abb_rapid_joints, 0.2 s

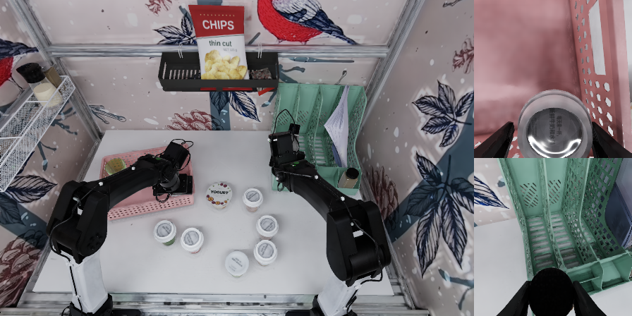R joints 17 99 72 -13 30 22, 479 -242 186, 78 -27 -57, -32 -95 1, 42. L joints -23 112 82 -43 -9 -25, 406 155 72, 32 4 -95, 6 -100 -2, 79. Camera -110 -65 877, 64 0 -77, 1 -100 0
T_ROB_R: MoveAbsJ [17.1,99.5,72.3,-12.7,30.2,21.7], vmax, fine, tool0;
T_ROB_R: g_MoveTo 41.7;
T_ROB_L: MoveAbsJ [-23.3,112.1,82.2,-42.8,-8.9,-25.2], vmax, fine, tool0;
T_ROB_L: g_MoveTo 78.9;

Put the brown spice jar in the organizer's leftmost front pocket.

T_ROB_R: MoveAbsJ [17.0,99.0,76.2,-20.1,29.1,21.9], vmax, fine, tool0;
T_ROB_R: g_MoveTo 37.1;
T_ROB_L: MoveAbsJ [-24.0,108.3,89.2,-53.2,-8.2,-23.5], vmax, fine, tool0;
T_ROB_L: g_MoveTo 78.5;
